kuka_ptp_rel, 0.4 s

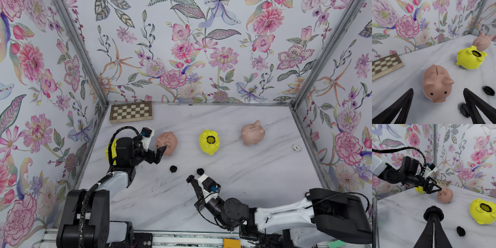R joints 80 84 26 57 37 -1, 166 53 199, 74 67 -1, 67 -74 1, 1. L joints -2 78 29 24 29 11, 368 213 139, 79 -50 -36, -53 -84 1, 93. Camera -136 62 884, 64 2 -77, 1 -100 -1

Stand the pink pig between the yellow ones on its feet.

R: GRIP(0.0)
L: PTP_REL {A1 -4.24, A2 3.98, A3 0.94, A4 4.05, A5 -7.09, A6 -3.05}
L: GRIP(93.6)
